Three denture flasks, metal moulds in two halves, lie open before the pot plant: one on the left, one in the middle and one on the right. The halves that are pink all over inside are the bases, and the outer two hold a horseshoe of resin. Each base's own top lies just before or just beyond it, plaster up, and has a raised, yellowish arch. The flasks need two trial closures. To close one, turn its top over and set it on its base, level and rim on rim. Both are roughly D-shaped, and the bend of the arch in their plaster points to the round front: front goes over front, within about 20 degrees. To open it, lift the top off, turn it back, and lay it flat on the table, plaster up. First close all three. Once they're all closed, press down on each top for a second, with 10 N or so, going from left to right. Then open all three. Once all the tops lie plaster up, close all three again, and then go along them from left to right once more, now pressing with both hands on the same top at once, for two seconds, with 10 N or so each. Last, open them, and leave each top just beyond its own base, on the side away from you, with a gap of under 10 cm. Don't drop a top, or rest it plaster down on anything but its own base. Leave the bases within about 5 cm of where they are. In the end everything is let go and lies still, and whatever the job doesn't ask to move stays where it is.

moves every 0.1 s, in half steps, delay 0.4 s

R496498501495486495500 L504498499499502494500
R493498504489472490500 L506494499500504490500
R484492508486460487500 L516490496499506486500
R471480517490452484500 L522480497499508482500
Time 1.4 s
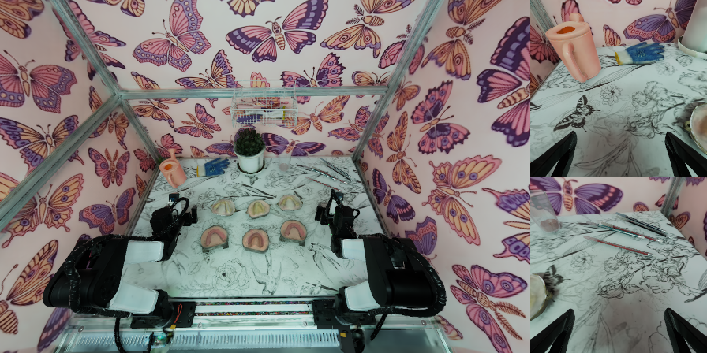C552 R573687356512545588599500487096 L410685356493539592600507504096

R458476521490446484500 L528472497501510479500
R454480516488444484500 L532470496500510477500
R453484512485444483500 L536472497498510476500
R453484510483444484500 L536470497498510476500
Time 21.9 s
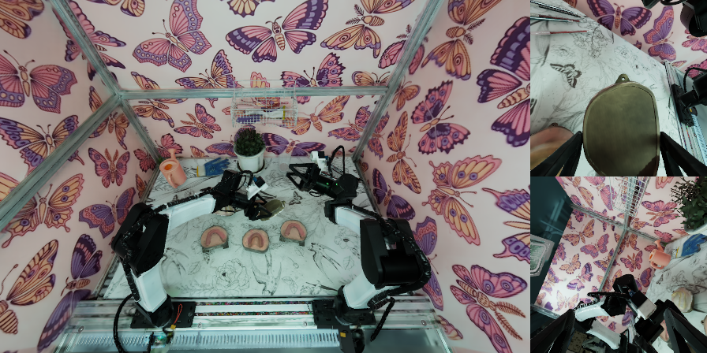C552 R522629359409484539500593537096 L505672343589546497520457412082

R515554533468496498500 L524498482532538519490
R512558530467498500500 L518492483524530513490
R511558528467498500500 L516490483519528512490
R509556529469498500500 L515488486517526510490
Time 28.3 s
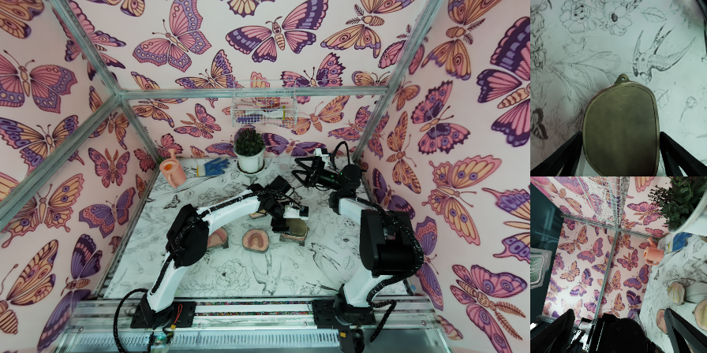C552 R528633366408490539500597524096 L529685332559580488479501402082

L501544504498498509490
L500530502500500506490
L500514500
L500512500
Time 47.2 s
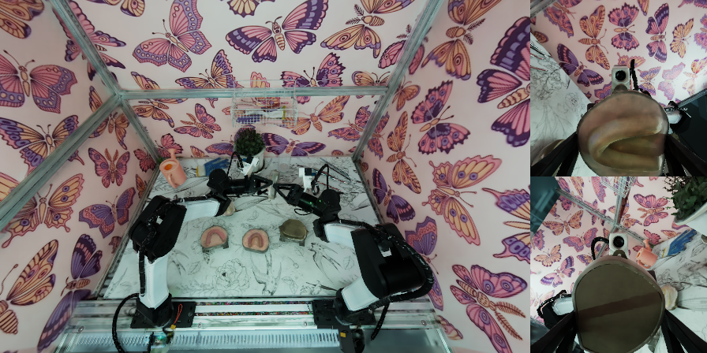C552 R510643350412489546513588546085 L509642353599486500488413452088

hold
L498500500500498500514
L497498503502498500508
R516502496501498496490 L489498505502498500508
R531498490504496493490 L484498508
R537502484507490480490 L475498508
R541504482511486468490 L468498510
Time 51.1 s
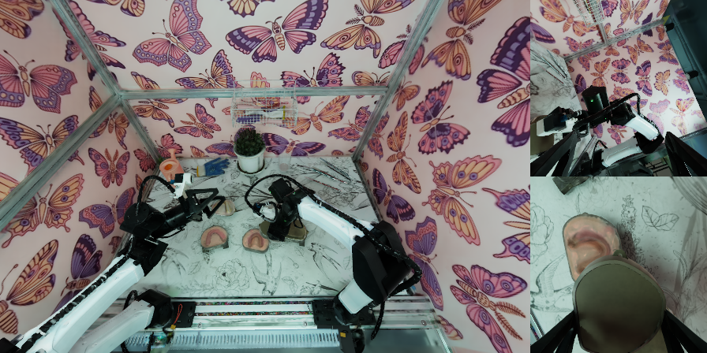C552 R509680326471595505532505595085 L470616324586485549504407465095

R491478496502494501490 L505550513477500508500
R488478495501494504490 L507546511479500507500
R488478493500494506490 L506546509481502507500
R488480495500494506490 L506540509483502506500
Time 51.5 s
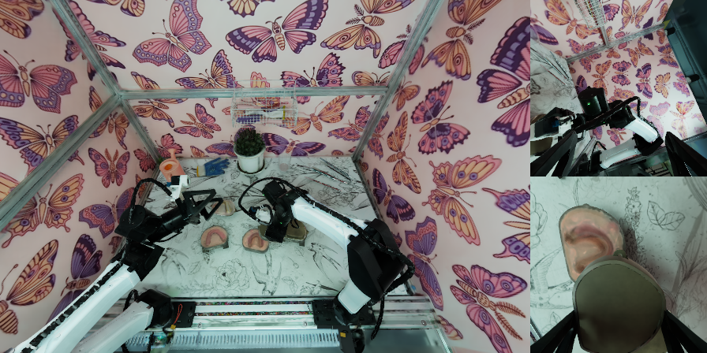C552 R509681325478597506528500596085 L468616323585486551505406467095

R490486494499496504490 L504532507487500505500
R492488494 L503522503490500502500
R492492494 L502510500
R495494497
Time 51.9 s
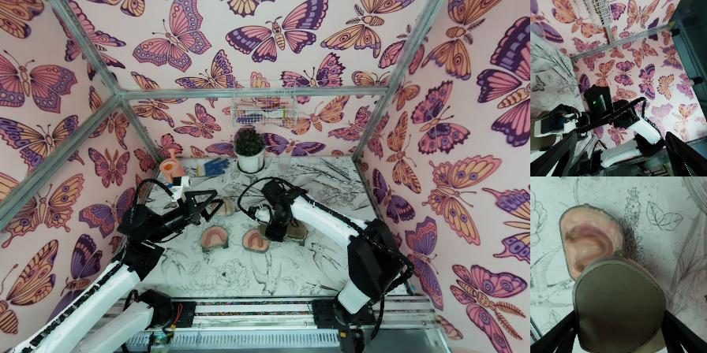C552 R509680326479598507526499596085 L469618324585490552506405471095

R498496499
R500496500 L500496500
R500496500
R500496500
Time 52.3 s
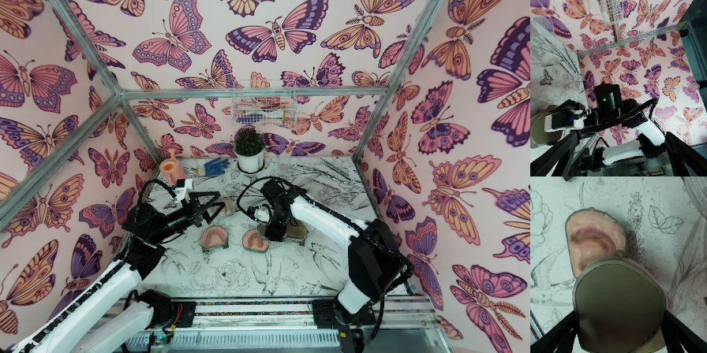C552 R508679325478597506525500597085 L469622324585494553508403476095

R500496502
R500496502
R500496502
hold
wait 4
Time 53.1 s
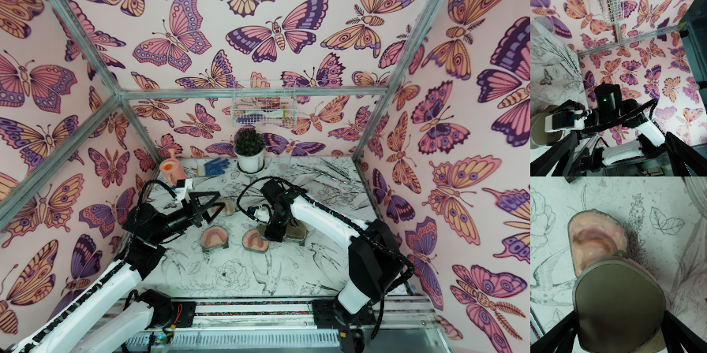C552 R508678325478597505525500597085 L469622324585494553508403477095

hold
hold
R474508496
R448516490500498500490
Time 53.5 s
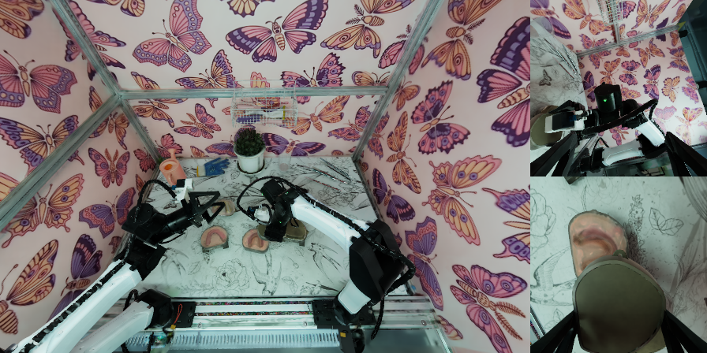C552 R507678325477597506525500597085 L469622324585494553508403476095

R429522487
R428532491500498500490
R453534502
R466536504
R469534508501504496490
R471530507
R480536509
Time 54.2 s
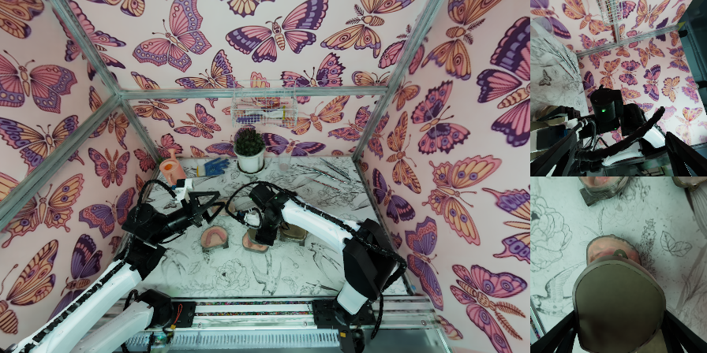C552 R498679321475597505520500598085 L469622324585493553508403476095

R490538511501504496490
R497536511501504496490
R500540508500504494490
R503546505498504492490
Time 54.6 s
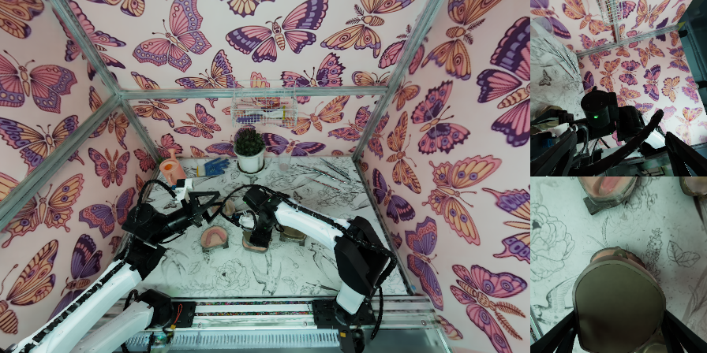C552 R493681321474597505520500598085 L469622324585493553508403476095

R507550502498504490490
R508556500496504491490
R508556500496504491490
R508554500498504490490
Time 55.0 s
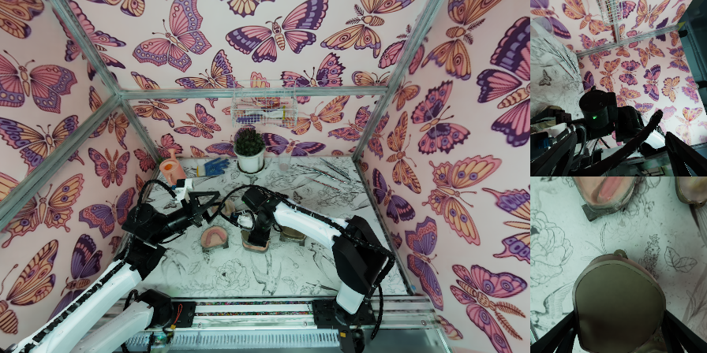C552 R492681322473596506520499598085 L469622324585493553508403476095

R509548502498504492490
R508542500498504492490
R508538500498504490490
R508536500498504490490
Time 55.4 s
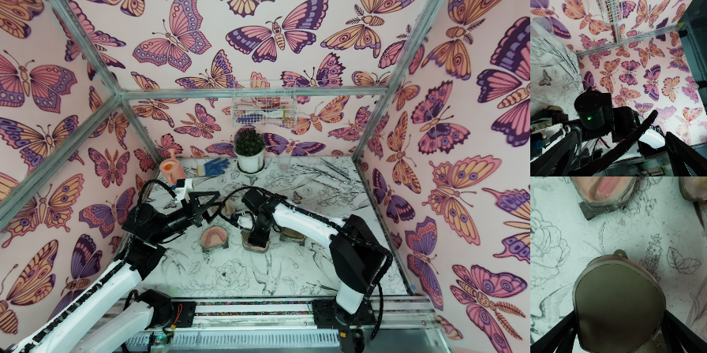C552 R492684322473596506520499598085 L469622324585494553508403476095

R508536500498504490490
R508536500498504490490
R508532500498504492490
R508522498499502494490
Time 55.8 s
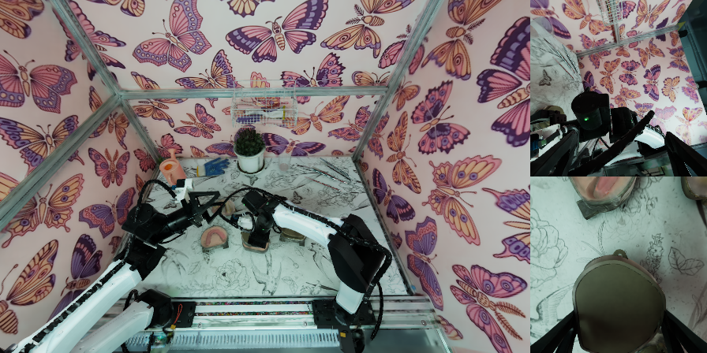C552 R492685322473596506520499598085 L469622324585494553508403476095

R504508499
hold
hold
hold
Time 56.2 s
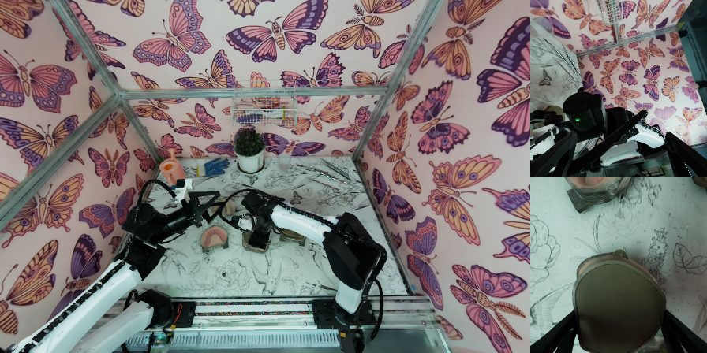C552 R493689322476597506521499598085 L469622324585494553508403476095

R500500498498500500514
R500500498498500500512
R500496498498500500510
R503492495
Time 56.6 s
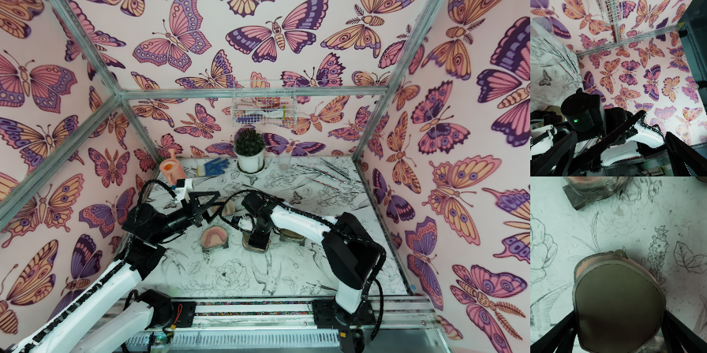C552 R493689322477597506522499598085 L469622324585494553508403476095

R503474495
R503454495
R488428517500500506500
R476412535501500512500
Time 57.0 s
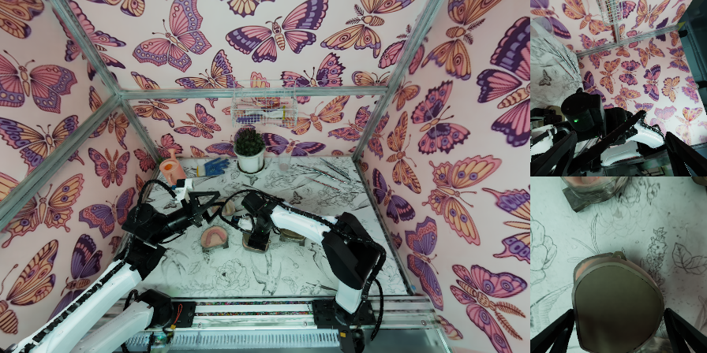C552 R492689323476597507522499598095 L469622324585494553508403476095

R464430552500500516500
R459464558498498515500
R461500559492496510500
R458522556492494508500
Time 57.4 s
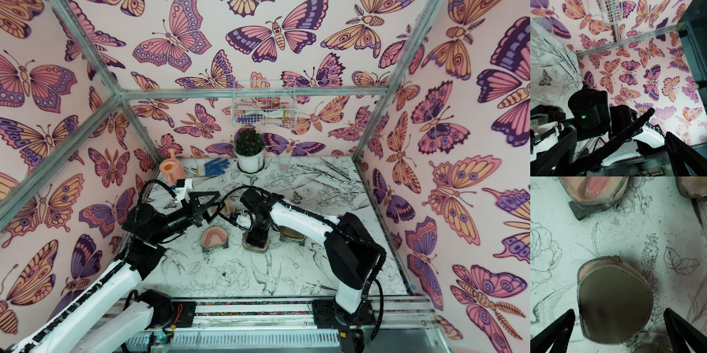C552 R490683325474596508522498598095 L469622324585494553508403476095

R453520559495494512500
R450514562498494515500
R447516567500496516500
R445522569501496518500
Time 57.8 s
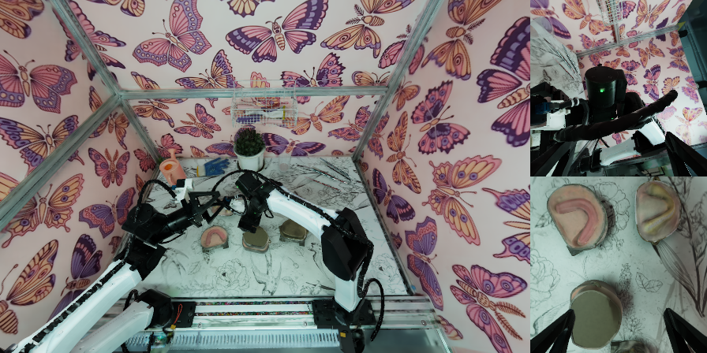C552 R481675335465593511523497597095 L469622324585494553508403476095

R445528569501496518500
R452534562500494516500
R460534553502494516500
R468532543501494514500
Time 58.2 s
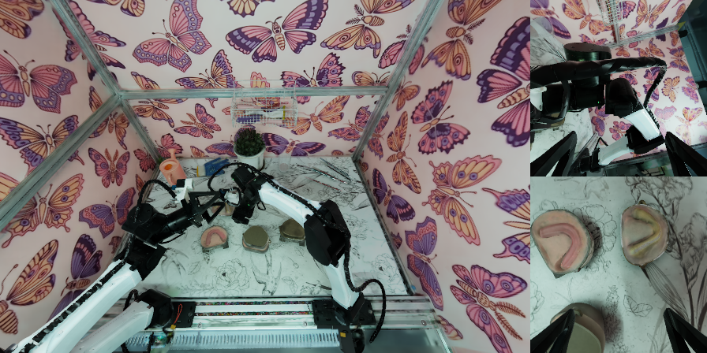C552 R473678345459590511522499597095 L469622324585494553508403476095

R474526535501496512500
R477520533501496512500
R485512524502496510500
R491514521500496508500
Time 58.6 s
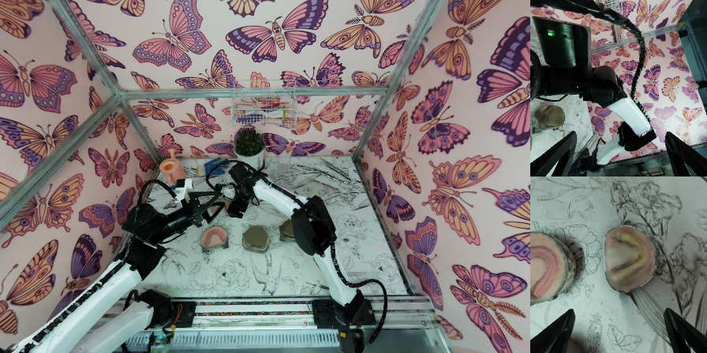C552 R466684354452587511522500598095 L469622324585494553508403476095

R494516518502498508500
R496522516500498506500
R497526513500498506500
R500534510
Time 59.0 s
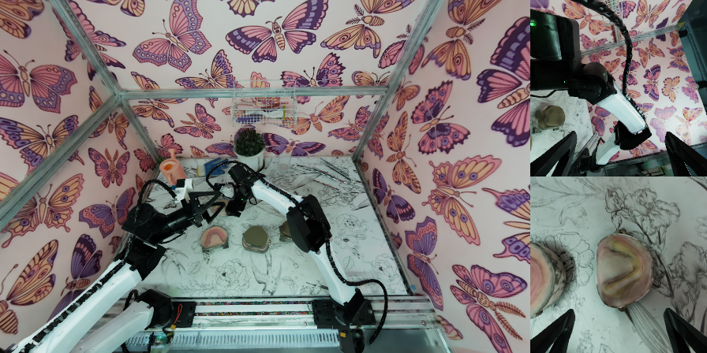C552 R462687357449585511521500598095 L469622324585494553508403476095

R502540510
R506538507
R507532504
R507522502
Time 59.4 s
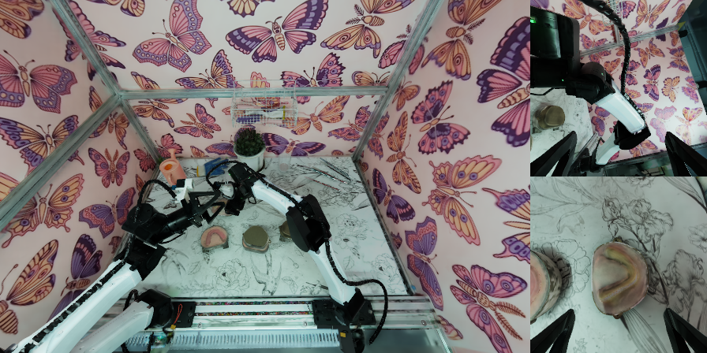C552 R460687359446583513521498598095 L469622324585494553508403476095

R509520502
R509522502
R508522500
R506518499
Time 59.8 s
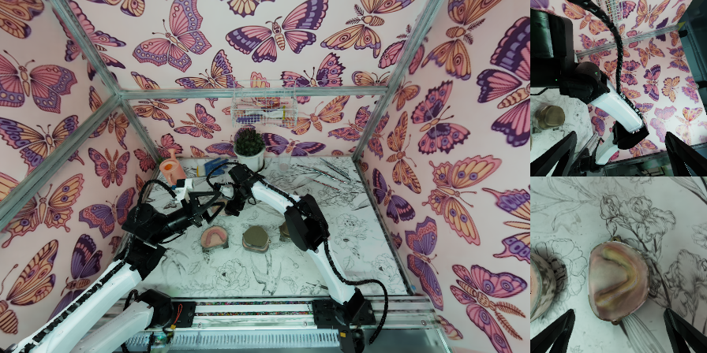C552 R460689360445583513521498598095 L469622324585494553508403476095

R503510497
hold
hold
hold
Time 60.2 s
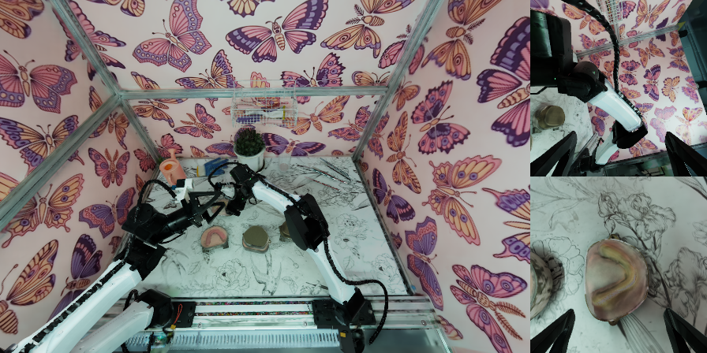C552 R461691360445583512521500598095 L469622324585494553508403476095

R492508494500498502500
R485520489
R485528491
R484530496
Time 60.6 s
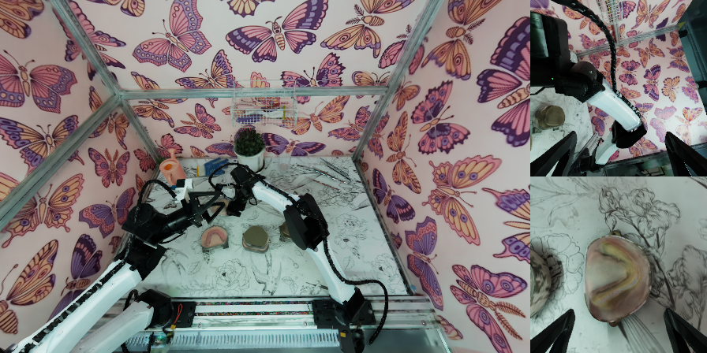C552 R461692360445583511520500598095 L469622324585494553508403476095

R479528499
R475528500
R468518502
R458504504
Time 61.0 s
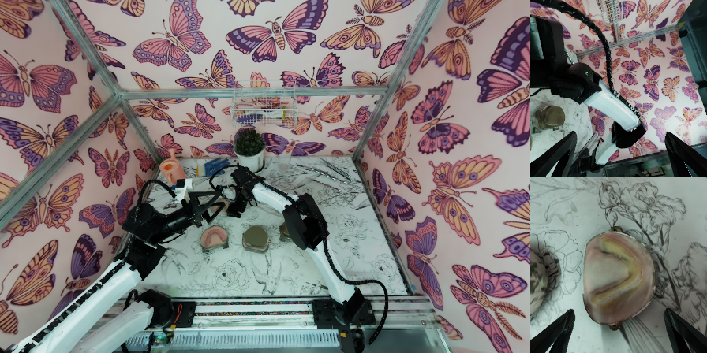C552 R461695360445583511520500598095 L469622324585494553508403476095

R453484510
R460482506
R469486501
R479490499
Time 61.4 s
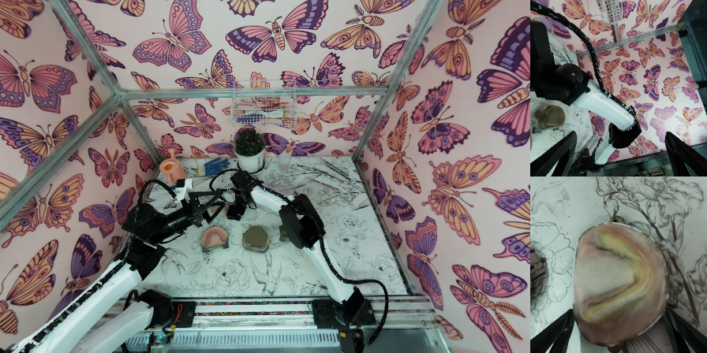C552 R459701360445583510519501598095 L469622324585494553508403476095

R481494499
R479494499
R477492500
R479492499
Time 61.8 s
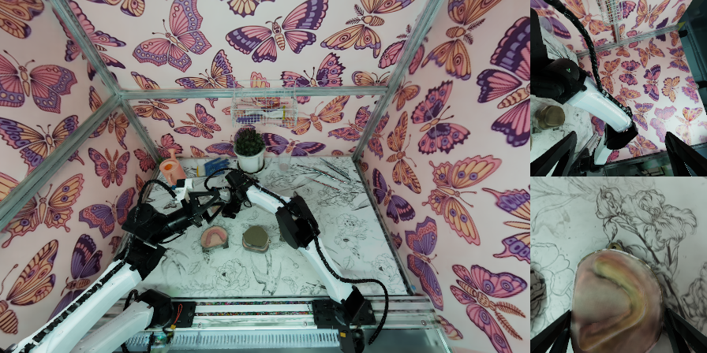C552 R454699362443582511518499598095 L469622324585494553508403476095

R487492497
R493494498
R496496499
R496494499
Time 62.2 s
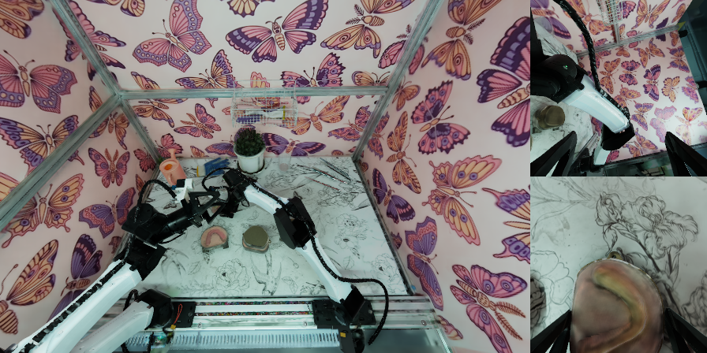C552 R451699362443582510518500598095 L469622324585494553508403476095

R494494500
R494494501
R496496501
hold
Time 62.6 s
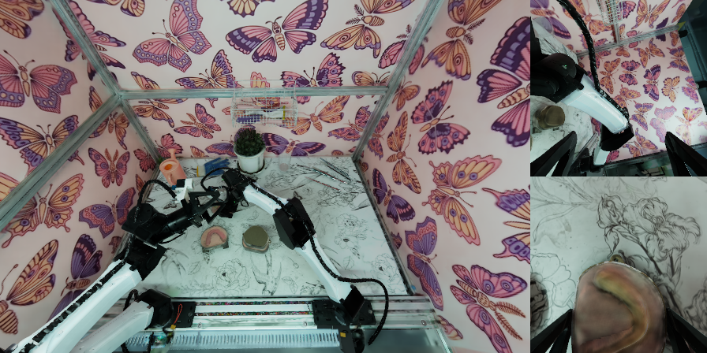C552 R450699362443582510518501598095 L469622324585494553508403476095

hold
hold
hold
hold
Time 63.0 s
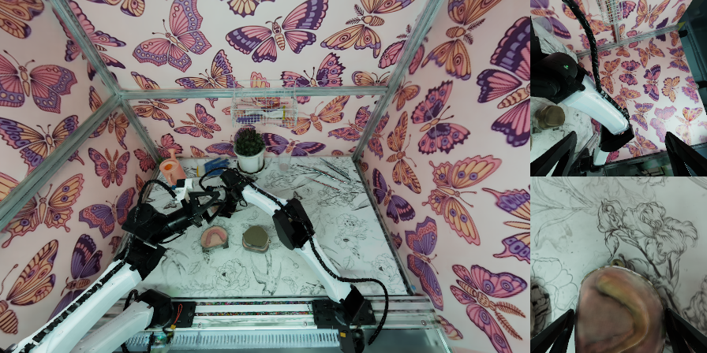C552 R449698362444582511519500598095 L469622324585494553508403476095

R502502500500498500465
R502502500500498500465
R502502500500498500473
R500502500500500500473
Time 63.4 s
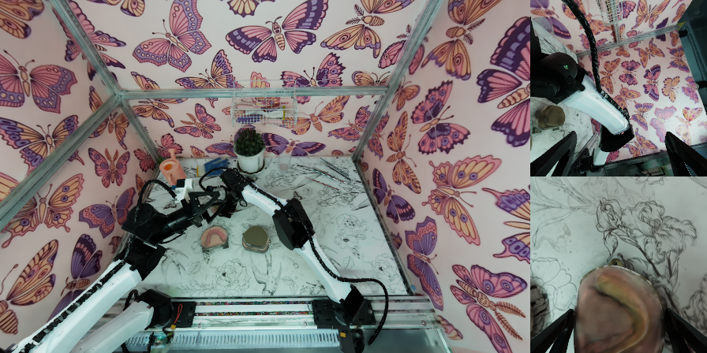C552 R450698362444582511520500598095 L469622324585494553508403476095

R500502500500500500473
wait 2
R499472504501500504490
R496442509502502510490
R493420514503502514490
R492396508494506524490
R490372509486512536490
R488350509482516550490
R486354510489512546490
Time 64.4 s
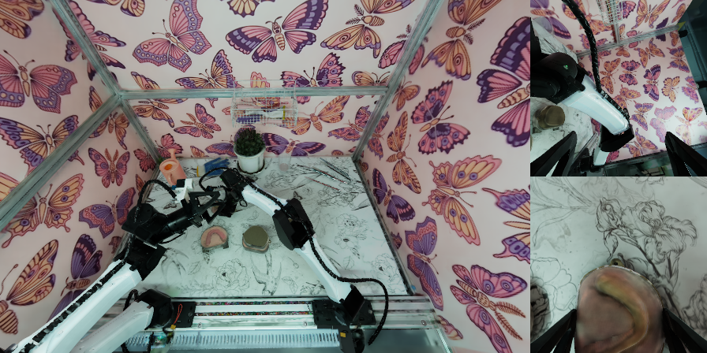C552 R450698362445583511520500598089 L469622324585494553508403476095

R480358509498506540490
R472340511500506548490
R469348510503504545490
R471352509508502541490
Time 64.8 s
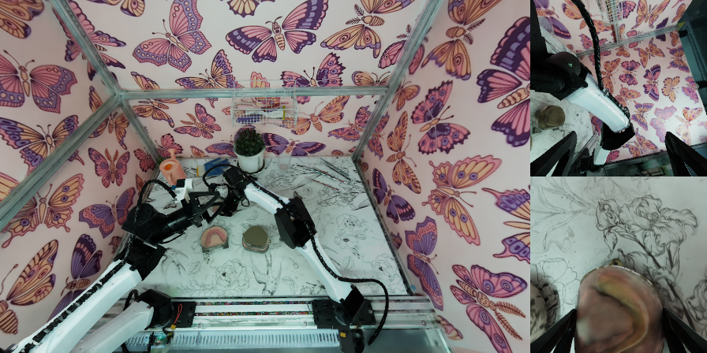C552 R452696361442581506526512596089 L469622324585494553508403476095

R473358515513500536490
R479344514507504544490
R480350511506502542490
R480354511510502539490
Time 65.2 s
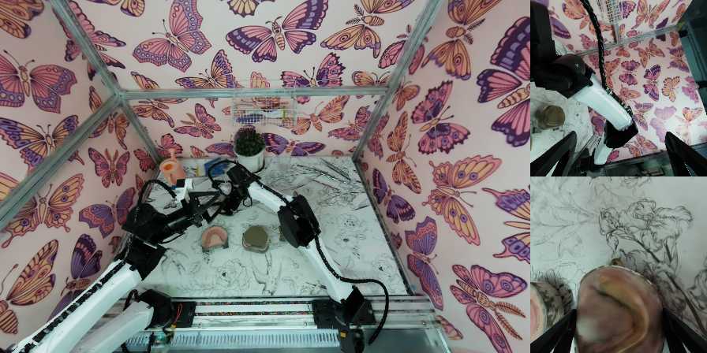C552 R453693360437578502531522593089 L469622324585494553508403476095

R475358517515498535490
R478344510507502544490
R479350507506502542490
R480352509510500539490
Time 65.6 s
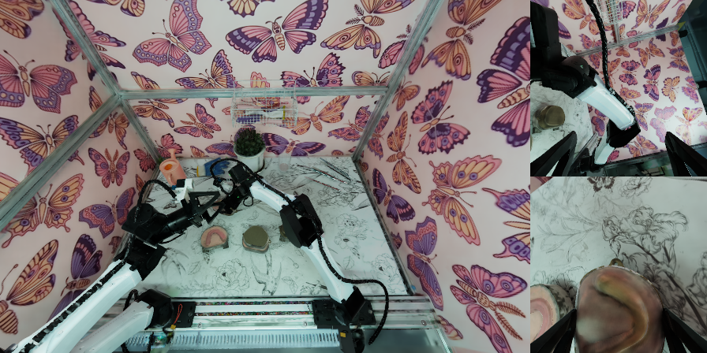C552 R453691360433575502533528590089 L469622324585494553508403476095

R479356514515498535490
R484346510509502543490
R484350508508502541490
R484352508510500539490
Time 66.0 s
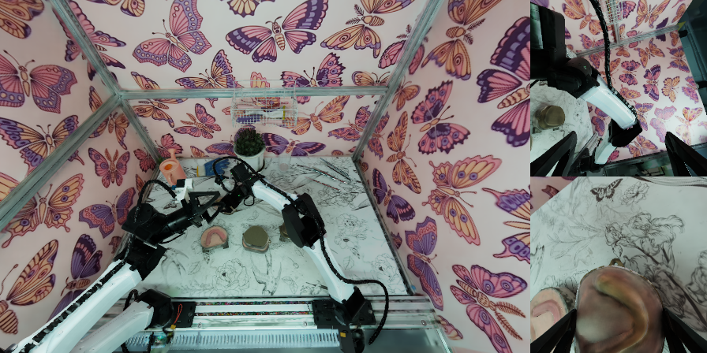C552 R453688360430571501535534587089 L469622324585494553508403476095

R479354514517498537490
R484344508509502545490
R485348506509502543490
R485352506512500538490
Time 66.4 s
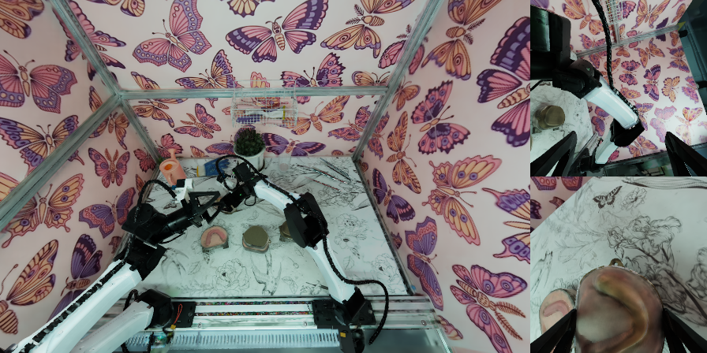C552 R454686359427569500537538585089 L469622324585494553508403476095

R480356511517496537490
R487346505511502543490
R488350503510500541490
R489352505512500538490
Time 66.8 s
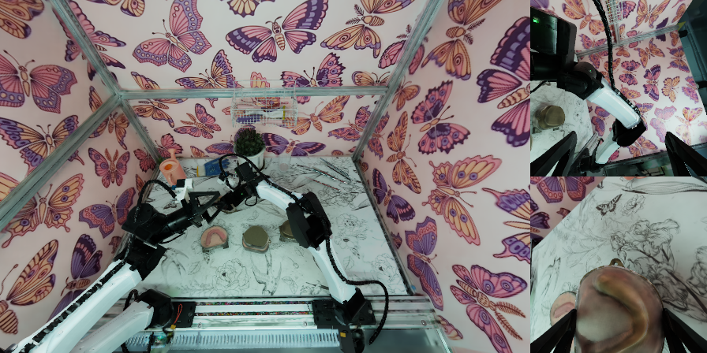C552 R454684359424565501538544582089 L469622324585494553508403476095

R483354513519496536490
R489344507511502545490
R490350502511500543490
R491354504512498538490
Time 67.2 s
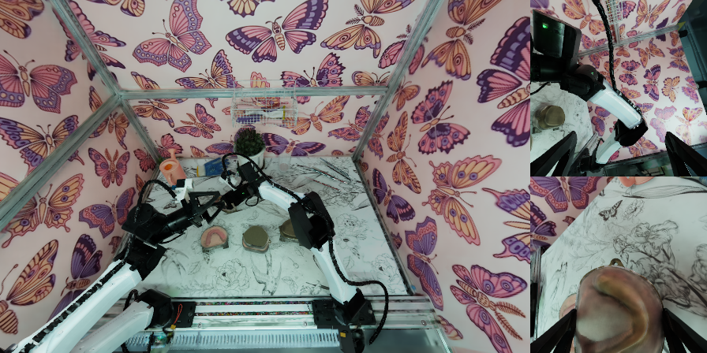C552 R455681359421562501539549578089 L469622324585494553508403476095

R484354510519496536490
R493344504513500544490
R492348502515500542490
R492350502516498539490
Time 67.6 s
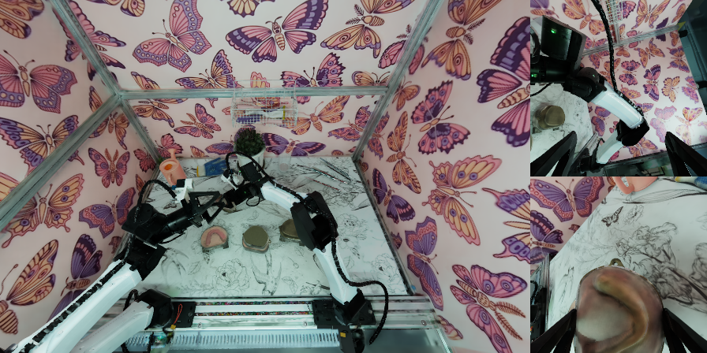C552 R456679358419558501539554574089 L469622324585494553508403476095

R486354510521496536490
R495344503513500544490
R496350501512500540490
R496354501516498537490
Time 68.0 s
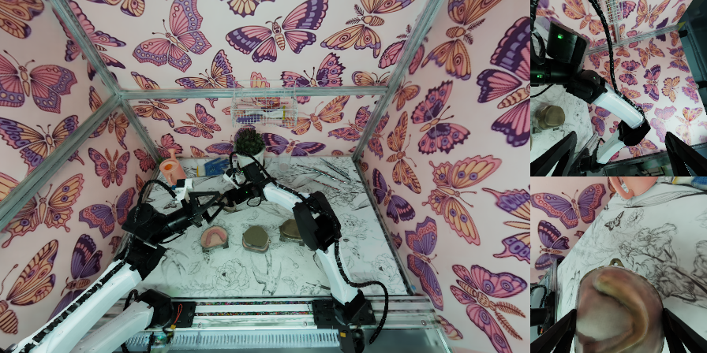C552 R457677358416554502540559570089 L469622324585494553508403476095

R489356507523496535490
R498346500515500544490
R500352498515500542490
R498354499517498537490
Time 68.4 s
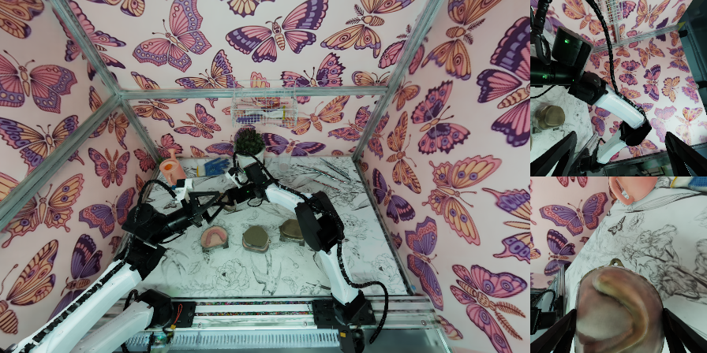C552 R457675358414550503539564566089 L469622324585494553508403476095

R491356506525496533490
R500346500517500543490
R501350498517500541490
R500352498520498538490
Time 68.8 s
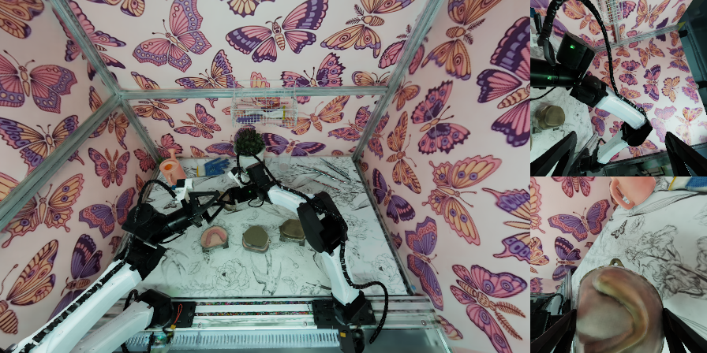C552 R458674358411546504539569561089 L469622324585494553508403476095

R493354506525496535490
R502346500519500543490
R503352497518500539490
R503356497519498536490
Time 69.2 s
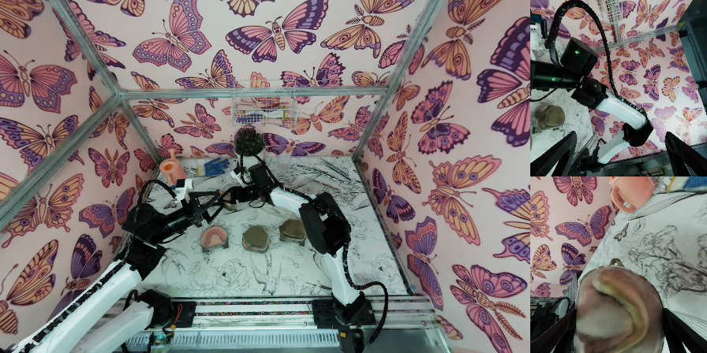C552 R459672357410542505538573556089 L469622324585494553508403476095

R497356503527496532490
R505348497518502541490
R507354496520500538490
R516348492512506547490 L496508509
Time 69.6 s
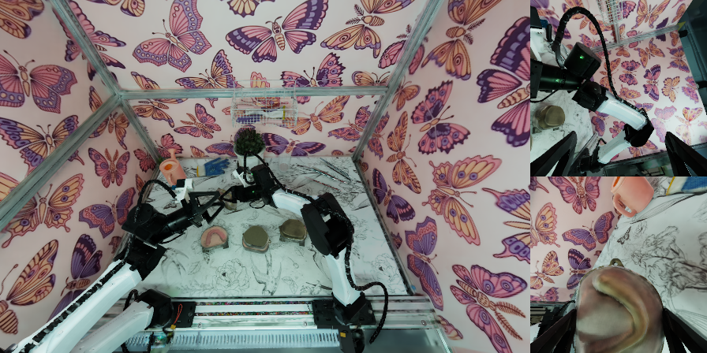C552 R460670357408538507536578552089 L469622324585494553508403476095

R510348500519504543490 L496508509
R506352499522500540490 L496508509
R499354502529498534490 L497504505
R509348496523502542490 L493508512
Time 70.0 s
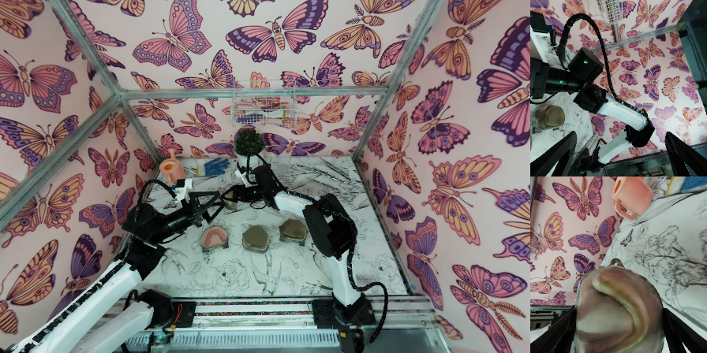C552 R462668356406534509534582545089 L469622324585494553508403476095

R511356493522502538490 L493508512
R520352491514508546490 L489524523
R514352497519506543490 L493518514
R510354500526504539490 L494510510
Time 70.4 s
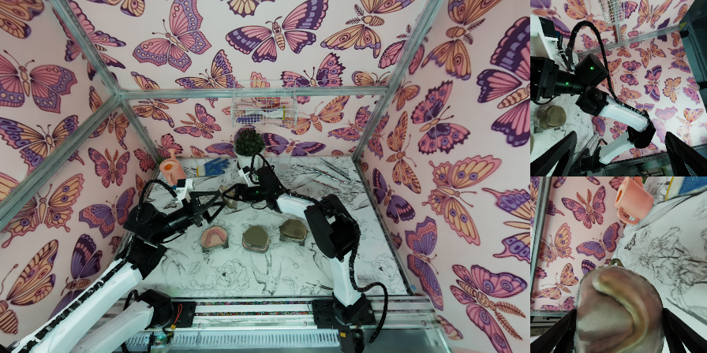C552 R463666356405529511531586541089 L469623325585494553508403477095

R503356503531502533490
R515350500524508539490 L493508512506502499500
R516358498524506537490 L493510514
R526354496518512545490 L486536528
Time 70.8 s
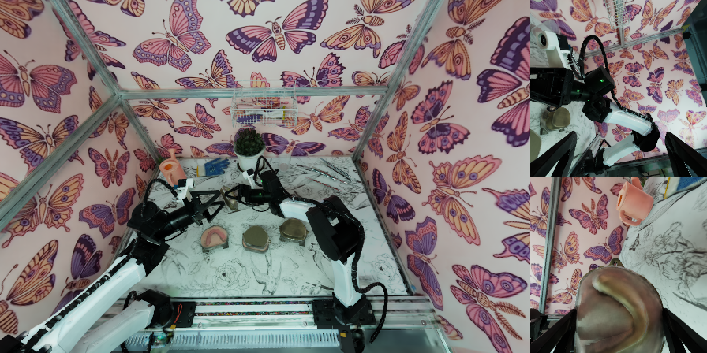C552 R465665354404523514527591532089 L468626328584495554509403478095

R519354501523512542490 L490526519
R515356502528510536490 L493514512
R510358506533506531490 L498496499508502498500
R518350499526512539490 L491512513508502498500
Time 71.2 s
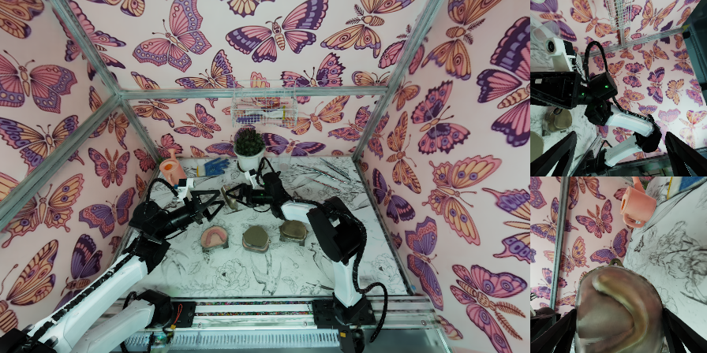C552 R466663354403519516522594527089 L467628329584495553509403477095

R518356498526510539490 L491518515
R516362498527508534490 L491518513
R514360499526510539490 L493524512
R516360496523514542490 L490528517506502499500
